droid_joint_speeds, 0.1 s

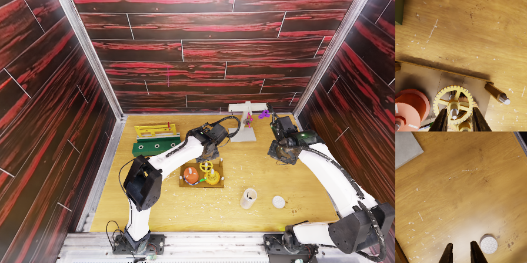R joints 15 79 76 -70 17 41, 291 -277 214, 37 -21 -90, -49 -87 0, 20. L joints -45 111 95 -57 -13 -57, 338 26 137, 36 -4 -93, 22 -97 13, 23. Camera -124 62 885, 63 0 -77, 0 -100 -1

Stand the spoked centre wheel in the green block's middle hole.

[0.00, 0.00, 0.00, 0.00, 0.00, 0.00, 0.79, -0.05, 0.17, 0.20, -0.21, 0.02, 0.02, 0.75]
